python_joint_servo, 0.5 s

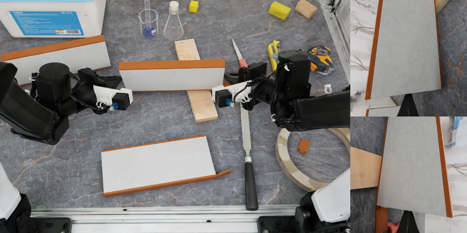R joints 8 91 29 34 -31 -89, 368 -161 89, 67 62 -42, 48 7 87, 0. L joints -14 107 27 60 26 78, 374 125 69, 69 -66 -30, -45 -6 -89, 0. Camera -119 -8 727, 50 -2 -87, -1 -100 2
right.servo_j([0.147, 1.596, 0.506, 0.597, -0.537, -1.558])
right.gripper.move(0.000)
left.servo_j([-0.246, 1.865, 0.469, 1.053, 0.457, 1.361])
left.gripper.move(0.000)

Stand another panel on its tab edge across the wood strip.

right.servo_j([0.185, 1.593, 0.506, 0.645, -0.565, -1.587])
left.servo_j([-0.266, 1.902, 0.455, 1.216, 0.504, 1.328])
